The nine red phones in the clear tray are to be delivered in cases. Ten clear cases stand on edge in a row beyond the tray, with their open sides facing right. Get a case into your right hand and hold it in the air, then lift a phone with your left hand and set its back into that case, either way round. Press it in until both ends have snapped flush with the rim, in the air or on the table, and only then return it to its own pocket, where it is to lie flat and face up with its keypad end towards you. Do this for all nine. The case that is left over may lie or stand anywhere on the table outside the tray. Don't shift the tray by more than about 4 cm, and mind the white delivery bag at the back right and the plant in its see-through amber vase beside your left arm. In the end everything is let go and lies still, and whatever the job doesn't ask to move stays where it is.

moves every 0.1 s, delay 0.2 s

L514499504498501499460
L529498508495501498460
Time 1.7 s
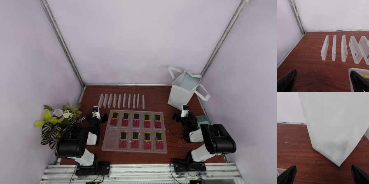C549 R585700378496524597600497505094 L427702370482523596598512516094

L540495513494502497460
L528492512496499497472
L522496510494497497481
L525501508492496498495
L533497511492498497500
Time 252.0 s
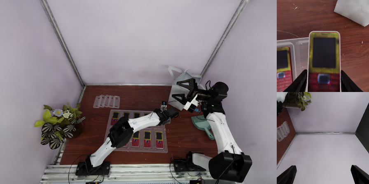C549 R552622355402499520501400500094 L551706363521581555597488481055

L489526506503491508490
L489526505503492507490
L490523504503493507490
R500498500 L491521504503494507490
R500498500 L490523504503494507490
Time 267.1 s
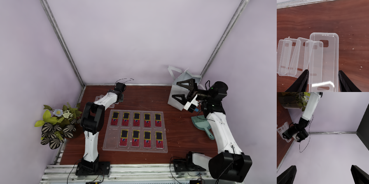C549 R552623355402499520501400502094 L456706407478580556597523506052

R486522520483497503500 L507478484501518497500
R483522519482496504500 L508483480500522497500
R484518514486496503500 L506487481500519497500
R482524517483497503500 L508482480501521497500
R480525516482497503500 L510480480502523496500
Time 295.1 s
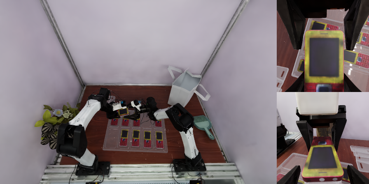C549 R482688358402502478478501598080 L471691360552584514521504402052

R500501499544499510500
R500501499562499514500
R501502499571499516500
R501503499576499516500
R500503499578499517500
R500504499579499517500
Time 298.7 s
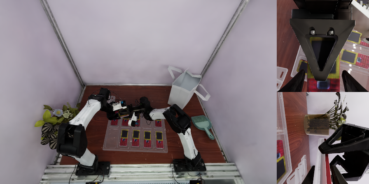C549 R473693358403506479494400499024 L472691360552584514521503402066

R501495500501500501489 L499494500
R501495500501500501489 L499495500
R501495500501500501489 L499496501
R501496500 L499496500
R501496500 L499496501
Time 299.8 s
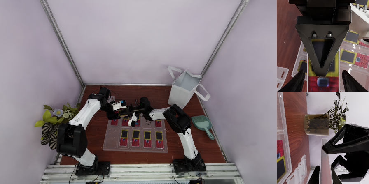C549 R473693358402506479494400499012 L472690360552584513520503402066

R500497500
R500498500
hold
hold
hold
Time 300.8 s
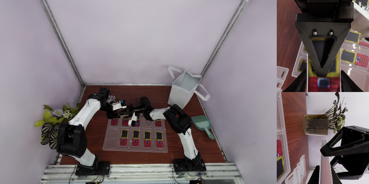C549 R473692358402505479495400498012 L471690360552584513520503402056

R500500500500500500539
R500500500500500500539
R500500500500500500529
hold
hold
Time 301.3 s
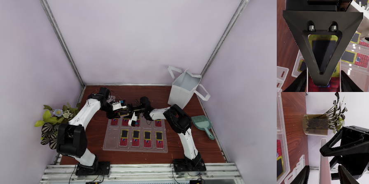C549 R473692358402505479495400498049 L471690360552584513520503402056

hold
hold
R515502504498499501515
R529502507496499503515
R530502506496499504508
R536499510498499503530
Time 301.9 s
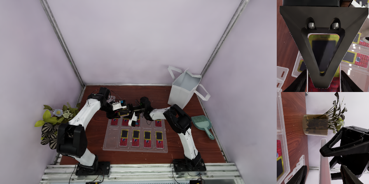C549 R474692357402504478496400499061 L471690360552584513520503402056

R538495508500499503530
R540496506500498502516
R543494507500500501500
R543494507500502501500
R542495505500503500500
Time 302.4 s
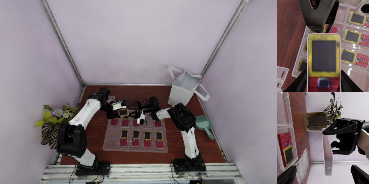C549 R489692363402501481498400502094 L471690360552584513520503402055

R538487507500503500500
R534479510500504500500
R530475511500504500500
R527474510498504499500 L510503501500494500490
R526476510496503498500 L519505503500489500490
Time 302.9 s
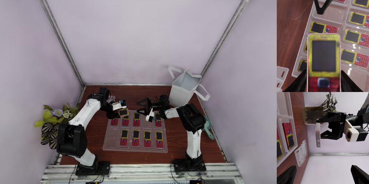C549 R505685367401500489500400499094 L471690360552584513520503402055

R524478510494503498500 L525508504499484499490
R525476509494503498500 L528507504500481499490
R525473508494503499500 L526504508501478499490
R525470508495503499500 L525502511503478499490
R525468506496503499500 L525501513503477499490
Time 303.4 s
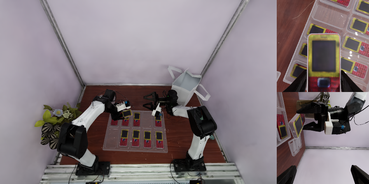C549 R515672371400499495501400498094 L479694359551585515531498405055

R526468504495504499500 L525502513503476499490
R526470502495504499500 L525502513503476499490
R526471500495504499500 L525504513503476498490
R526470499494503499500 L525506513502475498490
R526471498494503499500 L524508514502475499490
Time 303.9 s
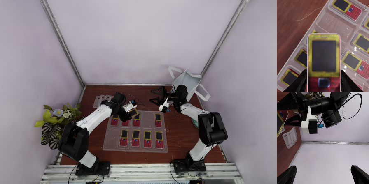C549 R526658373400499502501400497094 L490695360547585525550498414055

R526470494494503500500 L525510514501475499490
R526471492494504500500 L525510515502475499490
R525472490494504500500 L525505516503475498490
R524472488494504500500 L527501518505475497490
R524471486494504500500 L529497519505475497490
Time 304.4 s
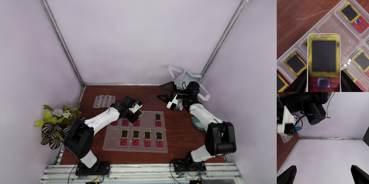C549 R537644370400499509501400497094 L499701361539587532569496428055

R523472486494504500500 L529497519505476497490
R515482491494502500500 L532500518505473497490
R507493498494500500500 L535503517505470497490
R502503504493499500500 L538505516504468497490
R502505506493500500500 L537505516504467497490
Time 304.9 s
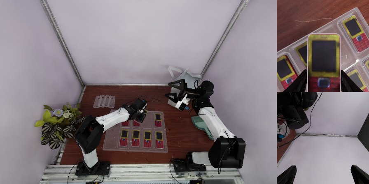C549 R545632363401498515501400495094 L511704363530587539584495446055

R502505507494500500500 L521502513504473498490
R502504507495500500500 L513507511504473499490
R502503506497500500500 L507511508503474500490
R502503505 L508511509503477500490
R501503503 L503513504503483502490
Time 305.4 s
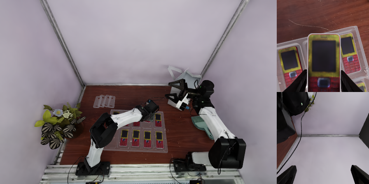C549 R545632363401499514501400500094 L524707366521586546596492472055

L498512503503487503490
L495510504503490503490
L496509504504492503490
L497508504504493503490
L498508504504494503490
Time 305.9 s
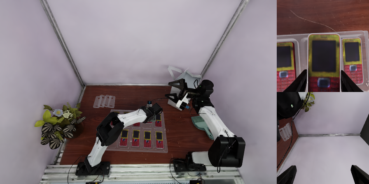C549 R546633364401499514501400502094 L526713366513588547599493487055

L498509503504494503490
L498509503504495503490
L499505503504496503490
L499503504505496503490
L499501504505496502490
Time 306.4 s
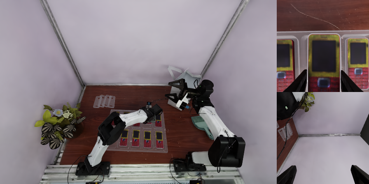C549 R546633364401499514501400502094 L525716365510588546599494491055

L500500504505497502490
L500499504505497502490
L500499504505497502490
L500499503505498502490
L500499503504498501490
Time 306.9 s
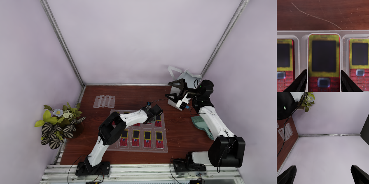C549 R546633364401499514501400502094 L525717365508588546600495492055

L500498504503499500490
L500499503
hold
hold
hold
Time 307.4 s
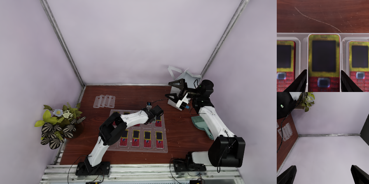C549 R546633364401499514501400501094 L525717366506586550600496493055

hold
L499502499
L499502499
L499502499
L499502499
L499502499
L498508497498500502490
L497515496497500503490
L496521496496500504490
L495524496496500505490
L496521496496500504490
L497516496497500504490
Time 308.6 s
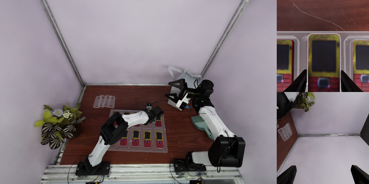C549 R546633364401499514501400501094 L524721366504587549600499493055

L497513497497500503490
L497512497498500503490
L497510497498500502514
L497510497498500502505
L497510497498500502500
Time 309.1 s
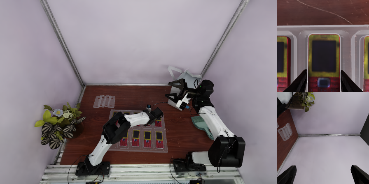C549 R546633364401499514501400501094 L523725366502588547600502493056

L497509497498500502500
L497507497
L497507497498500502500
L497507497
L497506497
L497506497
L500483499501500497500
L504460502504500493500
L505438504506499493500
L506416505507499493500
L508420507508499492500
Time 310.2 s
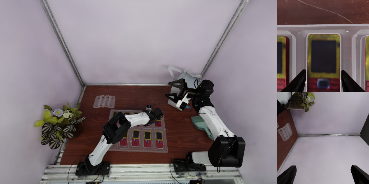C549 R546633364401499514501400501094 L523725365501589546600502493060

L494430514508498494500
L475449517506498499500
L469461518505498502500
L462464524506498503509
L459465525506498503509
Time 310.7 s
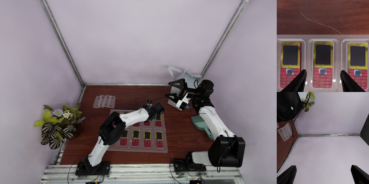C549 R546633364401499514501400501094 L522712367502588548600501495060

L458466525507499503505
L469466520507500502500
L470466521507501502500
L469466523508501502500
L462467525508500502500
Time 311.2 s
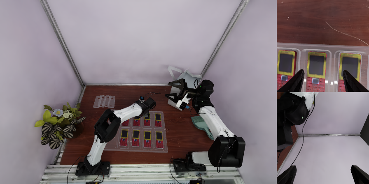C549 R546633364401499514501400501094 L507711375493588547600509499069

L469466522508500501500
L471465524509501501500
L471465525510501501500
L465466528510501502500
L471465525510500501500
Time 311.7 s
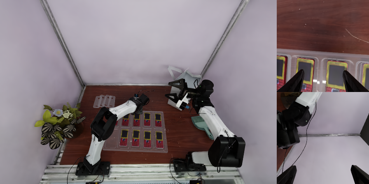C549 R546633364401499514501400501094 L494711380487588546599515499069

L471465526510500501500
L471465526510501501500
L465465528510500502500
L470465524509500501500
L470465525510500502500
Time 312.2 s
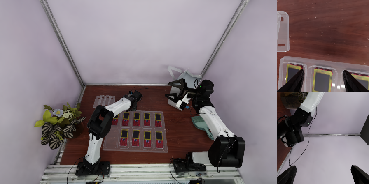C549 R546633364401499514501400501094 L481711387481587546598521501069

L470466526510501503500
L465466529510501504500
L471467526510500503500
L471467527510500503500
L470468529510501503500
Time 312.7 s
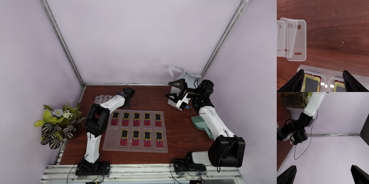C549 R546633364401499514501400501094 L467710394476585546596526502069

L464469533510500504500
L471470530510500503500
L472474530510500504500
L473478529509501505500
L471479530509501505500
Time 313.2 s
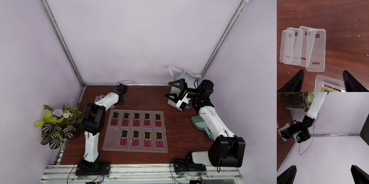C549 R546633364401499514501400501094 L454708400471583547595531505069

L473477528509500505500
L483481522508500504500
L494485518508501503500
L499489514507501502500
L499489513507501502500
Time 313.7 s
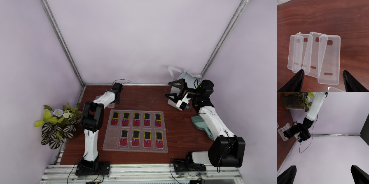C549 R546633364401499514501400501094 L445710405466582546593536505069

L499489511507500501500
L499489510506500501500
L499491509505500501500
L499492508505500502500
L499492508505500502500
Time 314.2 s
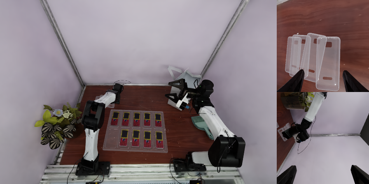C549 R546633364401499514501400501094 L445713406465581546593537504069

L499488508506500501500
L499485508506500501500
L499483508507500500500
L500483509507500500500
L500483508506500500500
